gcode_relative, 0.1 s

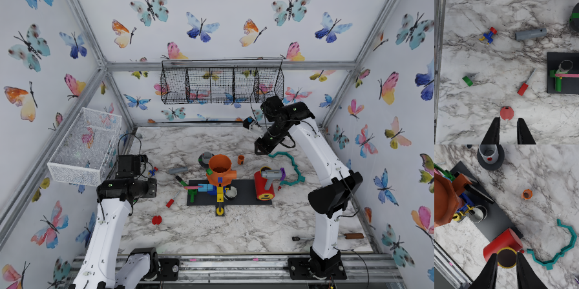R 368 -106 252, 17 27 -95, 76 -64 -5, 25. L 241 317 192, 48 1 -88, 2 -100 0, 20. Camera -114 60 881, 63 0 -77, -1 -100 0

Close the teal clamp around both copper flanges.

T1 G91 G1 X6.0 Y-9.2 Z-6.2 A-0.7 B0.4 C-1.5 S25.5
